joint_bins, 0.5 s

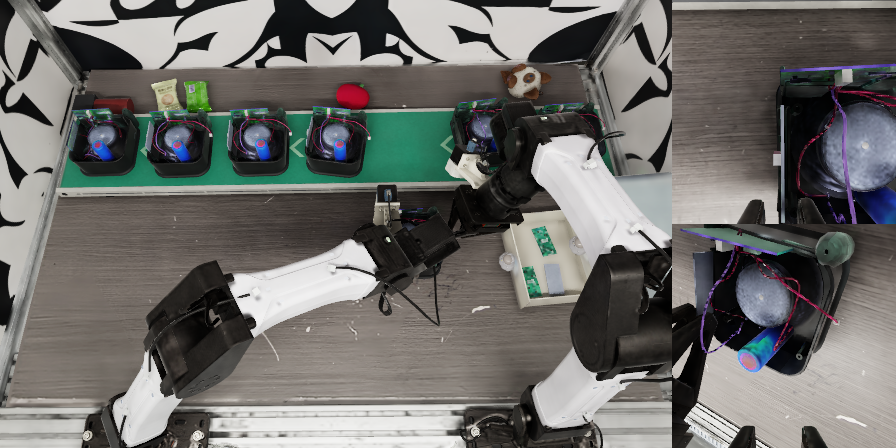R joints 6 103 82 -74 -24 -8, 302 -205 127, -13 40 -91, 19 -89 -42, 21. L joints -61 126 99 -46 -25 -57, 296 -87 64, 50 -1 -87, -2 -100 0, 16. Camera -17 -20 881, 41 2 -91, -1 -100 -2

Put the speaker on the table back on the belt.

156 94 89 175 177 176 66 134 97 112 116 133 139 52
